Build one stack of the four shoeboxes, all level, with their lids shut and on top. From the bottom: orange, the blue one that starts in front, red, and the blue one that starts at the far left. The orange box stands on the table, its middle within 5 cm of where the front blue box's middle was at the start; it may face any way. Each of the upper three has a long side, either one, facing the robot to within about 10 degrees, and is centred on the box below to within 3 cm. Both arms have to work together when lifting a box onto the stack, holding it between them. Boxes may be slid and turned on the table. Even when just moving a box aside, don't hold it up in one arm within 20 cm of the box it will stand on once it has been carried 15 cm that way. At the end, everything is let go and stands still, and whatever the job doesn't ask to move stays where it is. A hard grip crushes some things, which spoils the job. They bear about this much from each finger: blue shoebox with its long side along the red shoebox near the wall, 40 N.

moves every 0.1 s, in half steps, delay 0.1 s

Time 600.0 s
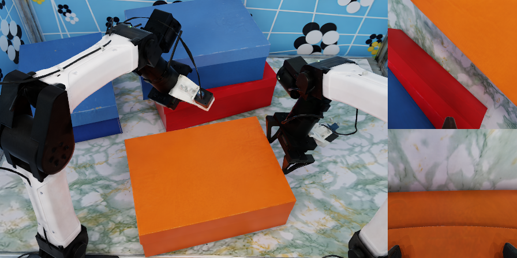C549 R547672378474596494523500403090 L496653406546586523450546427000

R477498470498512506500
R503498482499510504500
R524496488499506504500
R541484489499504502500
R554470487
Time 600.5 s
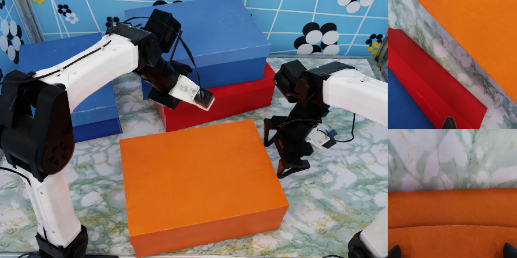C549 R546671376472596495518500402090 L496653406546586523450546427000

R540474478
R521480477
R506488481
R503490484
R501490488
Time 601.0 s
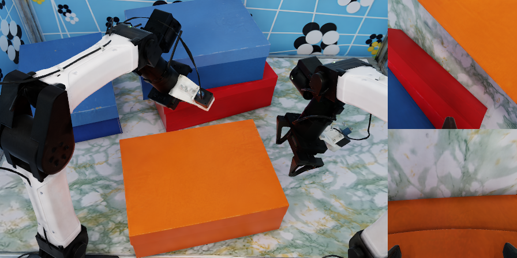C549 R552669376472596495516500401090 L496653406546586523450546427000

R501490488
R501490490
R500494494
R499498496
hold
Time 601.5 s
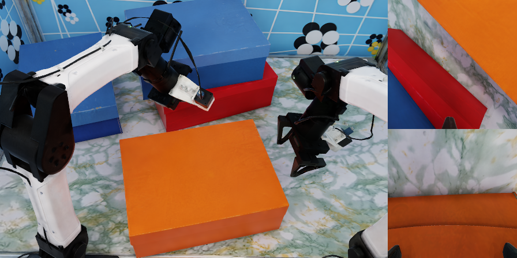C549 R552668375471596495517500402090 L496653406546586522450546426000

hold
hold
R507494525510492503460 L482482497501496498540
R516486551519484508460 L462464493501492496540
R524474595538462511460 L432434490500486492540
R525470626552444513460 L413402485502482486540
